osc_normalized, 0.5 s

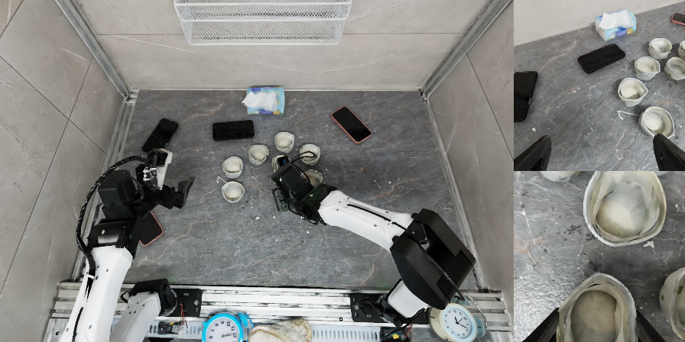R 320 -36 36, 46 17 -87, 34 -94 0, 56. L 313 273 179, 78 -36 -52, -41 -91 1, 91. Camera 23 36 842, 42 3 -91, 2 -100 -2

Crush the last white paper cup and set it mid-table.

[-0.004, -0.002, -0.003, -0.005, -0.001, 0.001, -0.75, 0.000, 0.000, 0.000, 0.000, 0.000, 0.000, -0.99]
